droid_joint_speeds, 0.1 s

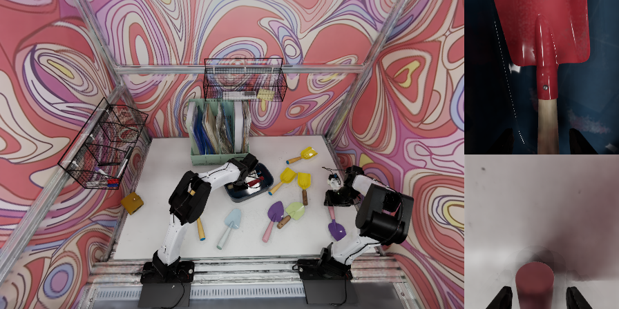R joints -26 96 54 -43 -5 -24, 268 -422 28, 12 4 -99, -4 -100 -4, 44. L joints -42 125 95 -45 -14 33, 381 20 42, 35 1 -94, -89 -29 -34, 46. Camera -127 55 880, 64 -1 -77, -2 -100 0

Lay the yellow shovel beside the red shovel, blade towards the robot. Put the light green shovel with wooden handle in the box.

[0.46, -0.36, 0.08, -0.35, -0.06, -0.91, 0.54, 0.05, -0.52, 0.02, -0.65, 0.08, 0.80, 0.52]
